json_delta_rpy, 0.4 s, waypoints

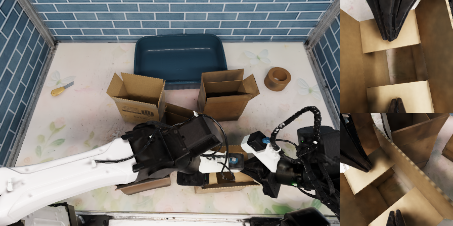R 145 -162 154, 27 71 -65, 84 -50 -20, 0. L 144 -69 153, 8 -52 -85, -99 6 -12, 0. Camera -2 10 715, 48 3 -88, 2 -100 -2

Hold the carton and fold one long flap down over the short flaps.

{"right": {"position": {"x": 1.8, "y": 0.2, "z": 1.0}, "rotation": {"roll": 0.1, "pitch": -0.6, "yaw": -0.1}}, "left": {"position": {"x": -0.7, "y": 0.1, "z": 5.0}, "rotation": {"roll": -0.6, "pitch": -0.1, "yaw": -0.1}}}
